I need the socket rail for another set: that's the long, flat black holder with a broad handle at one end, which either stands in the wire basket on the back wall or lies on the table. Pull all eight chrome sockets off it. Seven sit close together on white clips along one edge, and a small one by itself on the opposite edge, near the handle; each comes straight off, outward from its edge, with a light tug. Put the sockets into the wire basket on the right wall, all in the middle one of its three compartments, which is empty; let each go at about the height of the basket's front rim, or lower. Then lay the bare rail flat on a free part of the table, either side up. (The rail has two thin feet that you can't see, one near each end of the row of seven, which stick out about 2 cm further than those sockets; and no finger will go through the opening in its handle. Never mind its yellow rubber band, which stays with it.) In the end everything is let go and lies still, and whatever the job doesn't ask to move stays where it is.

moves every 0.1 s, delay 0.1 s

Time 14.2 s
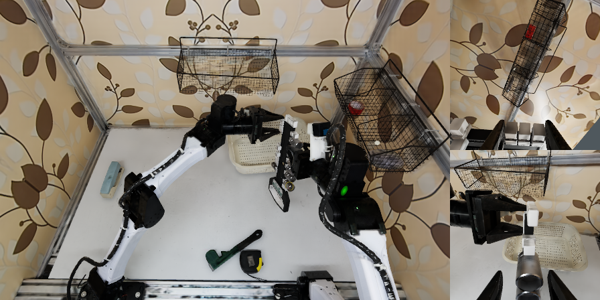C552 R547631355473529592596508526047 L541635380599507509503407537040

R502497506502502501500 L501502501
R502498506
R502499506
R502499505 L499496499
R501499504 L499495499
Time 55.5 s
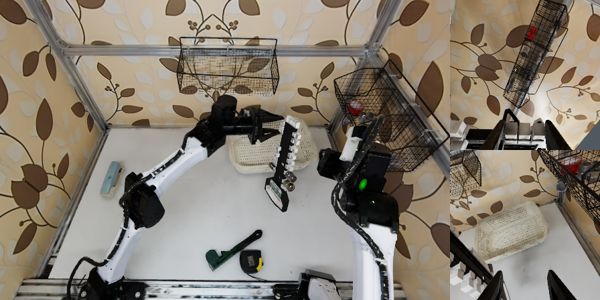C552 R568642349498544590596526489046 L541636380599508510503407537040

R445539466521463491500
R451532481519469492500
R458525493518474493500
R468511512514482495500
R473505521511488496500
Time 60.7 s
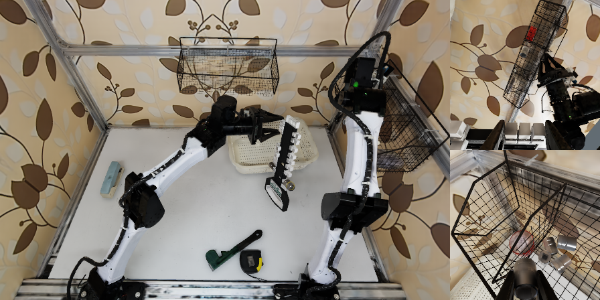C552 R603627396557555561564516425022 L541636381599507510503407537040

R511502496498505498490
R509503496498504498490
R506503498498503499490
R503502499
R501500499
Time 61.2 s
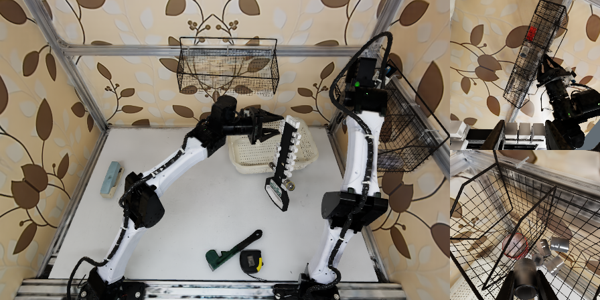C552 R606628395560555558562514422022 L541636381599507510503407537040

R500500499
hold
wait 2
R492493495502497500525
R485487490503495500525
R471476479505489501521
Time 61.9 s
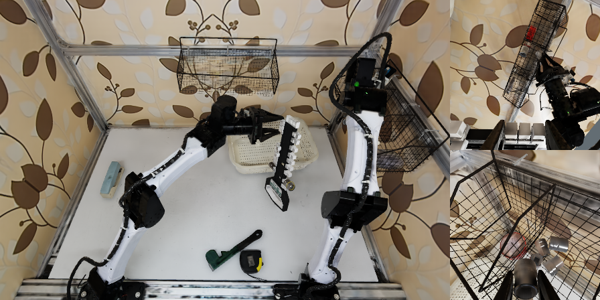C552 R606630394560557556561512422045 L541636381599507510503407537040

R460460470509485501500
R450459464510477502500
R448467463510472502500
R451488463508468501500
R452502466507466501500
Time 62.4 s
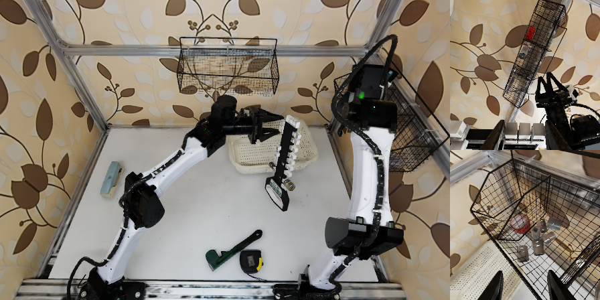C552 R592621378546555570575519436046 L541636381599507510503407537040

R452513467507464500500
R452515467509464499500
R453521465511465498500
R452525464513465497500
R451530463515465497500
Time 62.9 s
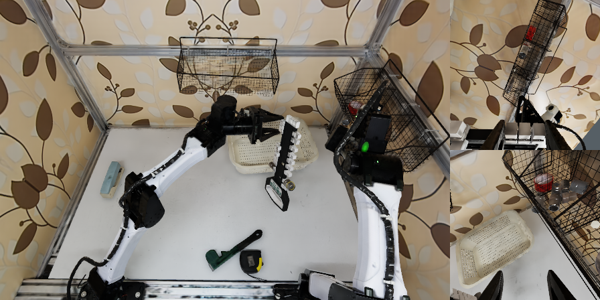C552 R578635359517553583592522467046 L541636381599507510503407537040

R451532463516466496500
R450534465518466496500
R449536466519466495500
R450537468520467495500
R449537470521467494500
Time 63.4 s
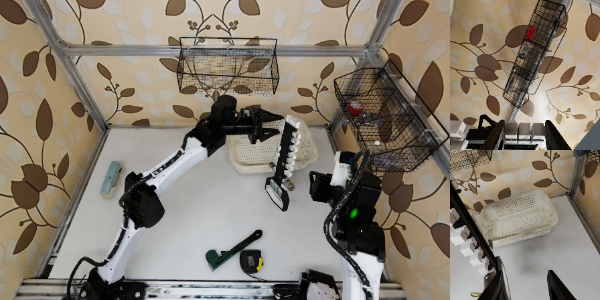C552 R563657342490541590597523500046 L541636381599507510503407537040

R454528484520471494500
R459519497517475495500
R468508513513483496500
R473500521511488497500
R482493521510493497500
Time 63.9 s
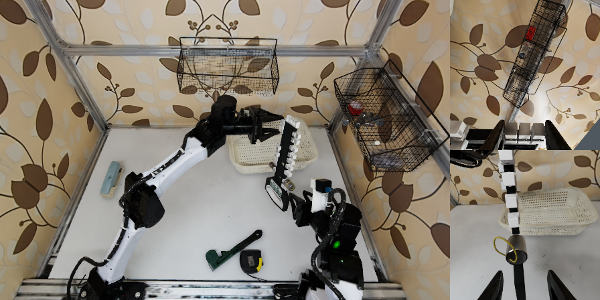C552 R550669340467530590594518529046 L541636381599507510503407537040

R491494519508498498500
R496493511507500499500
R497493505506499500500
R497495502504498500500
R496498501503498500500
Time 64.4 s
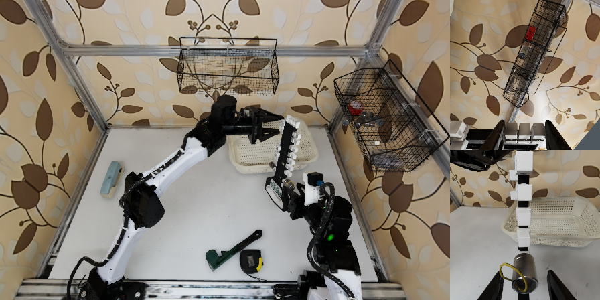C552 R549668344468526591594515529046 L541636381599507510503407537040

R495499500502497500500
R495499500502497500500
R496500499502498500500
R497500499
R497500499
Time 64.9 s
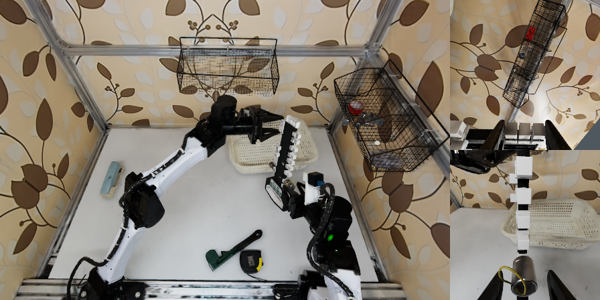C552 R548668345468525591594514529046 L541636381599507510503407537040

R498498499
R498498499
hold
hold
hold
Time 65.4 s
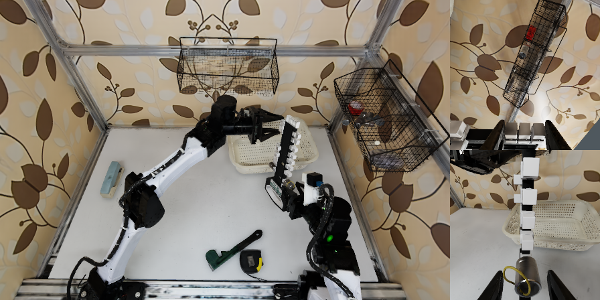C552 R548667345467524591594514531046 L541636381599507510503407537040

hold
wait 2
R501502501499500500460
R501503503499500500460
R503501497499500500475
R505500491499499500476
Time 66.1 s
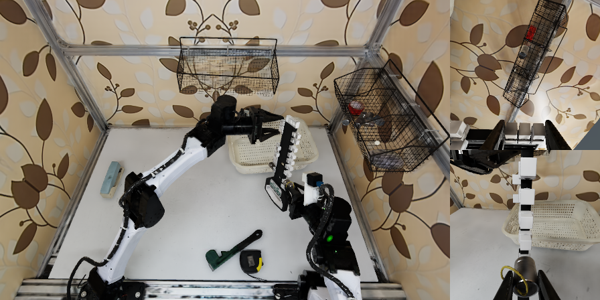C552 R548667345467524591594514530025 L541636381599507510503407537040

R508495481499499501476
R512494473498500500476
R517482478495504501490 L498500503
R521469487492507502490 L493500509
R527451507489513503490 L493500508
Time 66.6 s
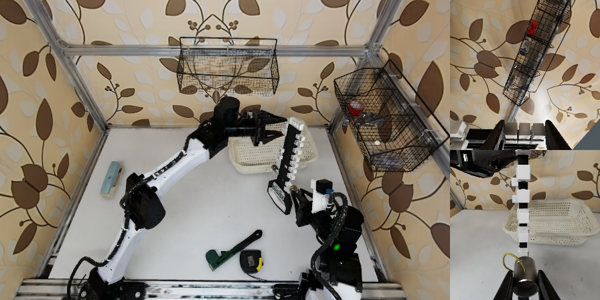C552 R554661338472524593596516524025 L542635380599507510503407538040

R529447519485516505490 L500499500502501500490
R534450530483520506490 L509486484513506495490
R539454535483525507490 L514474473523510491490
R543458538484528506490 L516464463535513487490
R546459539485530505490 L517458456544514484490
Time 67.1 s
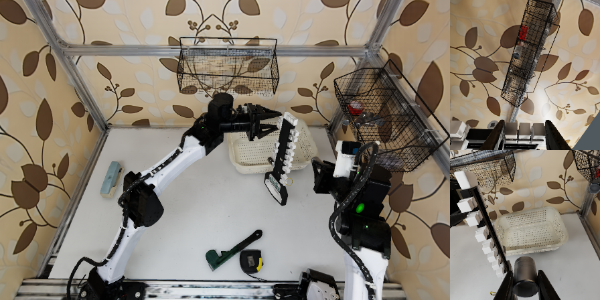C552 R566637351490537592597524500025 L541631380600500507499403524040

R548462540487532504490 L515460452551514484490
R548467541487533503490 L513464452554512484490
R546473539489533502490 L511473456557509486490
R545476538491533501490 L510480459558506487490
R544485536492534500490 L512491465558503489490
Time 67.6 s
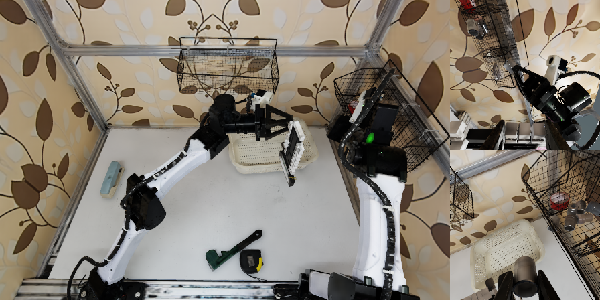C552 R582621373521548585590525464025 L544620366598487486483406469040

R542490534493534499490 L514500470556500491490
R540500529493531498490 L516509475554498493490
R538507523494529497490 L518516479551497496490
R537517515493524497490 L520526483549495500490
R535520512493520497490 L522534486547495503490
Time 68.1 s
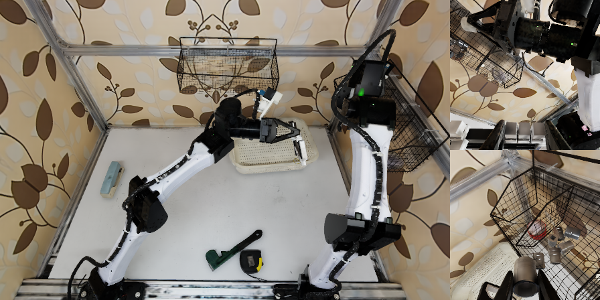C552 R595619390548552571573521435025 L548624359597492479478439424040

R534522510493516498490 L524541489546494505490
R533521510494514498490 L525546491546493507490
R529517506495512498490 L527553492548493509490
R524513503496510498490 L528560493550494511490
R516507500497507498490 L531567493552495514490
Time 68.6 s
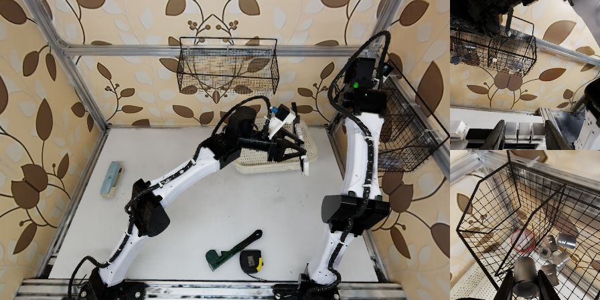C552 R603627395557555561565516425025 L555637356598510486488479403040

R512502497498505499490 L533574493553495516490
R510501496499504499490 L534573495549496516490
R509502496498504499490 L534572497545496515490
R509504497498504499490 L529565501536497512490
R509504497498504499490 L524556504528498510490
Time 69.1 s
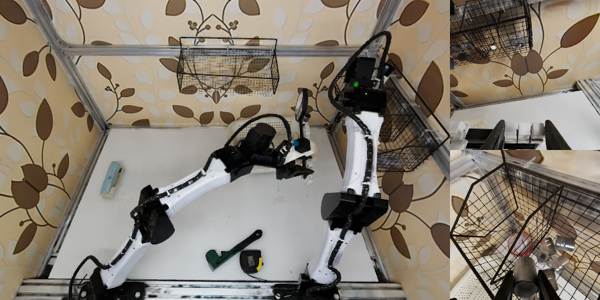C552 R604627395558555560563516424025 L563651351596528500492526404040

R508504497498503499490 L517543505520499507490
R505503498 L513536505514500505490
R502502499 L512530503511500504490
L513528501509501503490
L513528500508502503490
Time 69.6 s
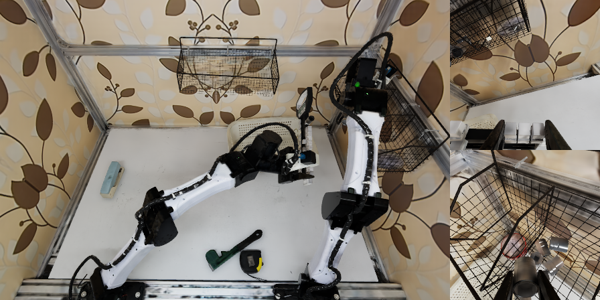C552 R606628394560555557561514422025 L564655353595531506494536407040

L513528499507502502490
L512524498506502502490
L509514497505502500490
L505502497504502499490
L502494500503501497490
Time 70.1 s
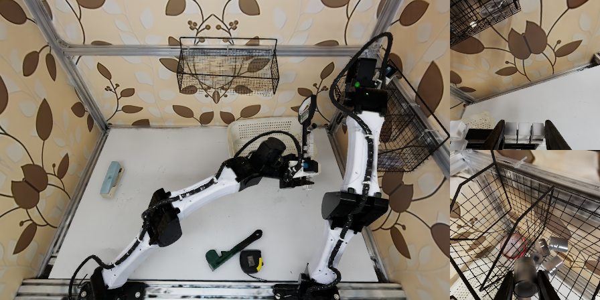C552 R606628394560555557561514422025 L567664352593535505490540409040

L500493502502500497490
L499496502
L498499502
L497499501
L497498501
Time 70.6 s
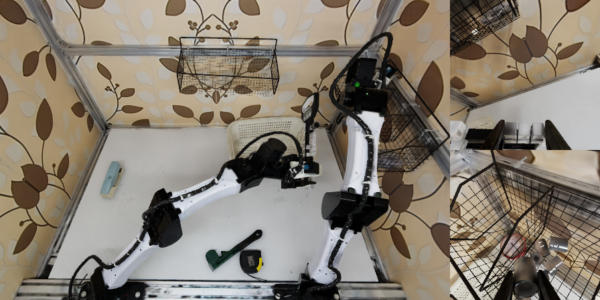C552 R606628394560555557561514422025 L568663352594532505490543410040

L498498500
L498498499
L498498499
L498498499
L498496499
L498495499
L499495499
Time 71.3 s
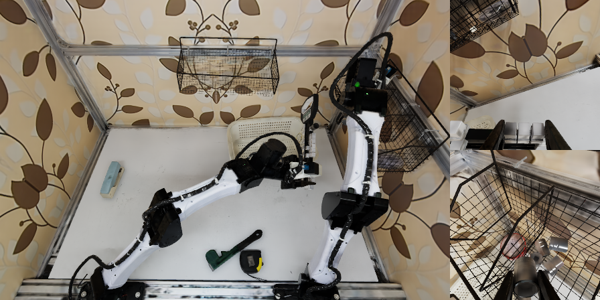C552 R606628394560555557561514422025 L567664352594533505490542410040

L499495499
R492494495501497500522 L499495499
R485488490502495501522 L499495499
R469476480505491502519 L499494499
R453459470509487503500 L499493499
R438468464508485511500 L499494499
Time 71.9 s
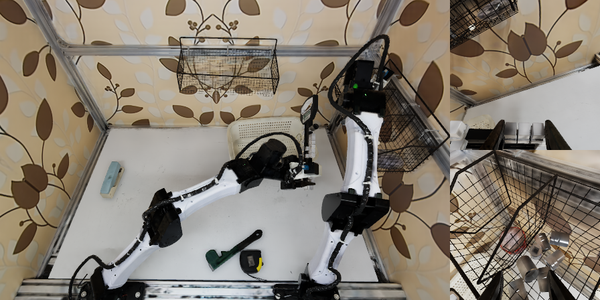C552 R601627391557557559565514425045 L567664352594534505490541409040

R432483463505486520500 L499493499
R437516467496489529500 L499494500
R441541472488490534500 L500495499
R450544479486492530500 L500498500
R455532482489494524500
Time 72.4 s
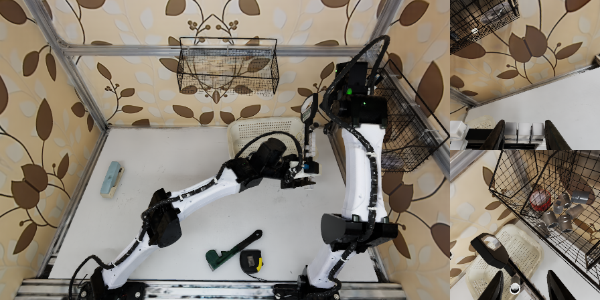C552 R579628382531569565568532434045 L567663352594533505490542410040

R468512485495496515500
R480505488498498509500
R490501489499499506500
R493497490500499504500
R493494490500499503500
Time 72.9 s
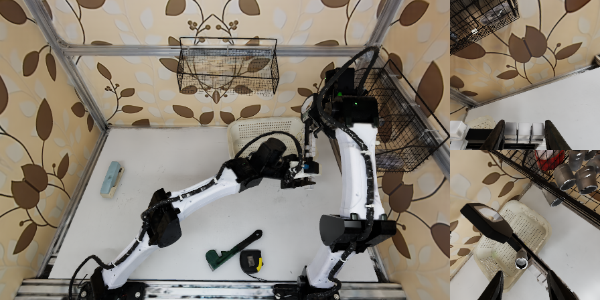C552 R572633380522575563565537433045 L567663352594533505490541410040

R494494490
R495494491
R496493494
R498494497
R499497500
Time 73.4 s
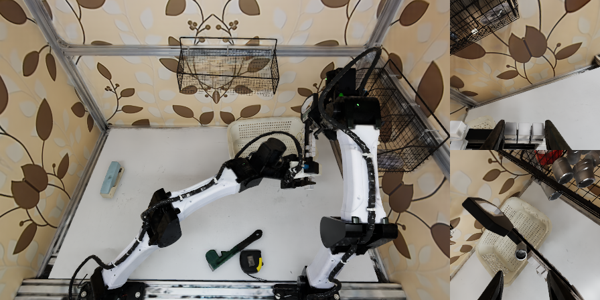C552 R571631378520575563564538434045 L567663352594533505490541410040

hold
R500503502
R500502502
R500502502
R501502502
R501502502
R501502502
R501502502
R501502502
R501507506
R500512511501501501500
R500521518501502501500
R499525523502503501500
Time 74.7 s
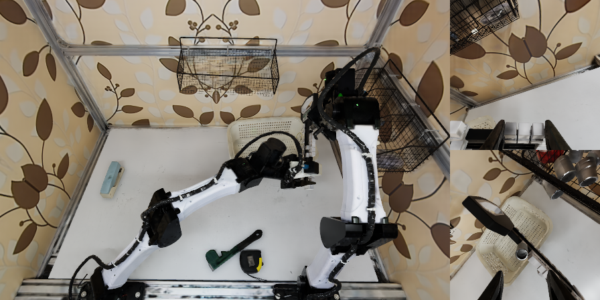C552 R571636379520577561564537433045 L567663352594533505490541410040

R499520523504502501500
R499516521506502500500
R500509517506502499500
R500504512506501499500
R501494508506501499500
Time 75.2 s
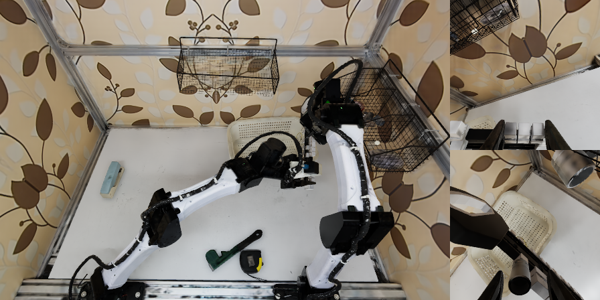C552 R569646386519578560563537432045 L567663352594533505490541410040

R503493504505502499500
R502492502504502499500
R502493501504501499500
R502493500503501499500
R502493500503501499500
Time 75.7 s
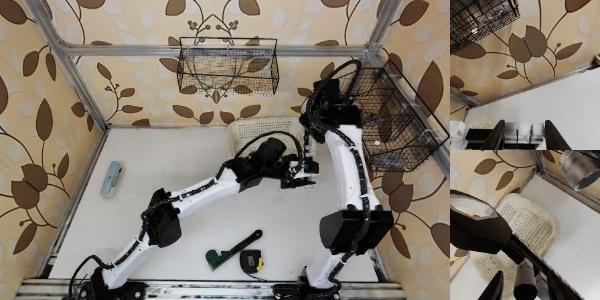C552 R570646387519576562563539432045 L567663352594533505490541409040

R502494499503501499500
R502495499
R502496498
hold
hold
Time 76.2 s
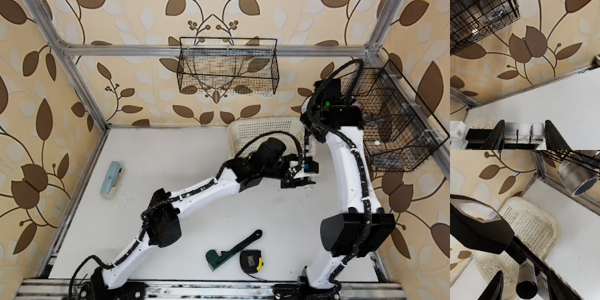C552 R570643387520574564563540433045 L567663352594533505490542410040

R500503500
R500503500
R500502500
hold
hold
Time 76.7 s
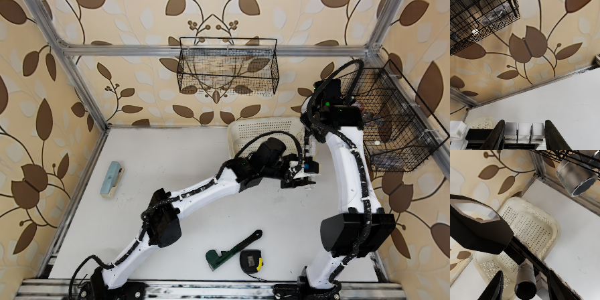C552 R570644387521574564563540433045 L567663352594533505490542410040

hold
R499500499499500500460
R499499499499500500460
R500494495499500500476
R500488492499500500482
R501477486499500500482
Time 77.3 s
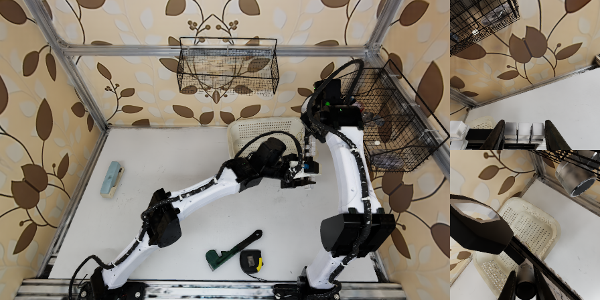C552 R570643386521574564562540433019 L567662352595532505490543410040

R501470481499500500482 L500504500
R511469483499499497490 L499510500497498503490
R520470486499499493490 L497518502494498506490
R537470499502501482490 L493521502494497509490
R551472509502505472490 L490520502495496510490
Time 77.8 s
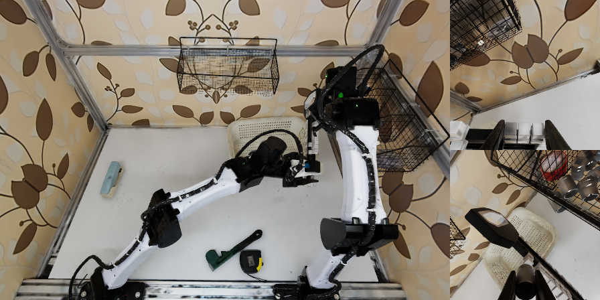C552 R575625381526567570564542436019 L568660351595531505490543410040

R559481517500507468490 L473525505494493519490
R564482523500508469490 L457528506494489527490
R558494525499508477490 L436526507493487534490
R550503526498509484490 L420518508495486537490
R539512527497508490490 L410512509496486537490
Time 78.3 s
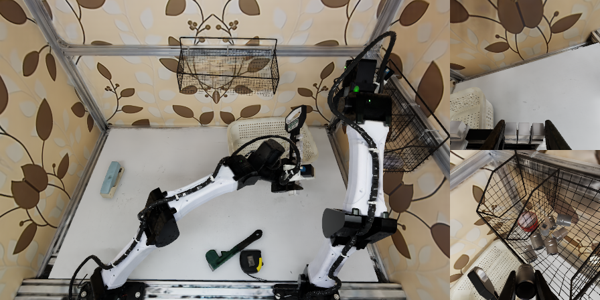C552 R596622387552556564566521428019 L554673353579561510489529405040

R533516527496508493490 L405512509496486537490
R526514521497506495490 L404516509496487537490
R521510515498505497490 L403521507494487537490
R514505508499503497490 L403525507493488536490
R510500506500502498490 L403525507493488535490
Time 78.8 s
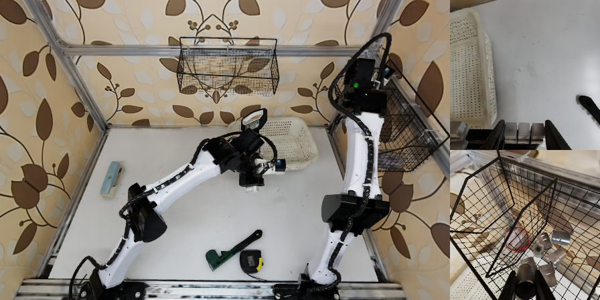C552 R604627394559556559562515423019 L522678360547587516496520402040

R508501504 L404528507492488535490
R507502504 L405532506491487535490
R507505504 L408539504489487536490
R507506504 L409545501488487537490
R506506504 L412549498487489537490
